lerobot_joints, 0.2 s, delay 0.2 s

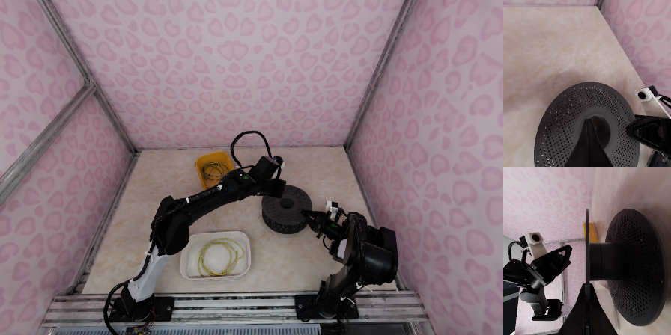R joints -25 92 12 61 -73 76, 294 -265 101, 66 75 -11, -13 -3 -99, 3. L joints -51 131 118 -32 6 -27, 381 -184 139, 36 -60 -71, -52 -76 38, 0. Camera -134 -72 883, 65 1 -76, -1 -100 -2
{"right_j1.pos": -25.3, "right_j2.pos": 92.1, "right_j3.pos": 12.3, "right_j4.pos": 61.0, "right_j5.pos": -72.7, "right_j6.pos": 75.7, "right_grip.pos": 3, "left_j1.pos": -50.7, "left_j2.pos": 131.4, "left_j3.pos": 118.4, "left_j4.pos": -31.9, "left_j5.pos": 6.1, "left_j6.pos": -26.5, "left_grip.pos": 0}

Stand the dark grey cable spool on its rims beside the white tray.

{"right_j1.pos": -25.5, "right_j2.pos": 89.8, "right_j3.pos": 11.8, "right_j4.pos": 59.7, "right_j5.pos": -74.3, "right_j6.pos": 73.5, "right_grip.pos": 0, "left_j1.pos": -50.6, "left_j2.pos": 132.3, "left_j3.pos": 120.0, "left_j4.pos": -32.8, "left_j5.pos": 8.3, "left_j6.pos": -25.9, "left_grip.pos": 0}
